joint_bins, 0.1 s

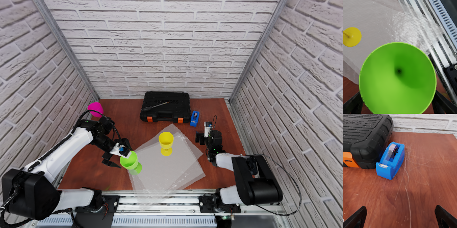R joints 5 86 23 36 1 -2, 381 -279 78, 88 6 -47, 8 -100 4, 94. L joints -10 81 64 -79 34 105, 186 176 155, -19 -53 -83, -92 39 -3, 93. Camera -52 -54 805, 63 -1 -78, 0 -100 1

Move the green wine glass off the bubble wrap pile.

128 128 128 128 128 128 255 122 131 128 128 128 128 254
